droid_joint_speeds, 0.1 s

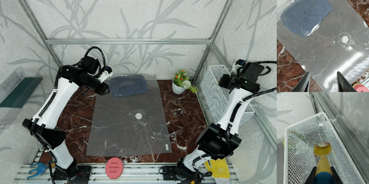R joints -38 97 110 -52 -19 -7, 394 -543 355, 77 -19 -60, -32 -94 -11, 24. L joints -23 104 123 -81 7 12, 365 121 312, 37 -30 -88, -61 -79 1, 45. Camera -121 -71 885, 63 1 -77, 0 -100 0

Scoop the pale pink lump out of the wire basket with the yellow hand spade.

[-0.25, -0.60, -0.93, 0.94, -0.38, 0.28, 1.00, 0.00, 0.00, 0.00, 0.00, 0.00, 0.00, 0.53]
